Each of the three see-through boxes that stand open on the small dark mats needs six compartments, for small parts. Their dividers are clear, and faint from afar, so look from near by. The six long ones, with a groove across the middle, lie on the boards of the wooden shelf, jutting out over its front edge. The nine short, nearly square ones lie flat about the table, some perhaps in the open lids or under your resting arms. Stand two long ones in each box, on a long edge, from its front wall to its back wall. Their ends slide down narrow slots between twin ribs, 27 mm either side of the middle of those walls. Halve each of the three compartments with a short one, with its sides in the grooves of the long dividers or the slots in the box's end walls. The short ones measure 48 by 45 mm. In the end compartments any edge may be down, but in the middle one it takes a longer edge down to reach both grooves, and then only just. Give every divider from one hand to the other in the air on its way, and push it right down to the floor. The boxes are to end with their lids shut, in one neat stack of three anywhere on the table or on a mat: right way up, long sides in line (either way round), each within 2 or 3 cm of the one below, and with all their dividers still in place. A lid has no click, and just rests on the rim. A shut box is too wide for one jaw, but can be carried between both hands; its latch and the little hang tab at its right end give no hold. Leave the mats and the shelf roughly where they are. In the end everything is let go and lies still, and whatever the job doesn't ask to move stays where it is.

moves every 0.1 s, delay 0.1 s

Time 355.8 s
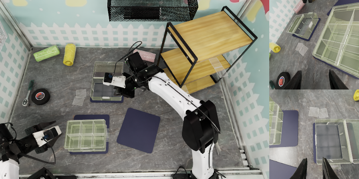C562 R483685343436577503501497600027 L429681299552556564544547423050

R502510498497499495500 L498497500
R503510496497500496500 L498496500
R504510494498499496500 L498496500
R505510493498499496500 L499497500
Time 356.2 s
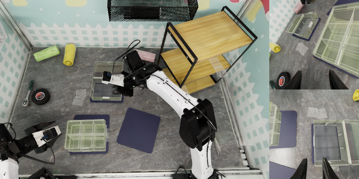C562 R482685345436577503501497600027 L429681299552556564544547423050

R505510493498499496500
R505510494497499496500
R505509494497499496500
R504508495498500497500
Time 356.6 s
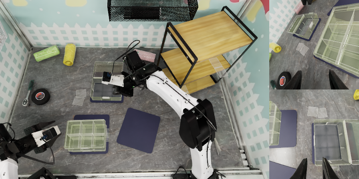C562 R483685344437578503501497600027 L429681299552556565544547424050

R502506496
R501505498
R501502499
hold
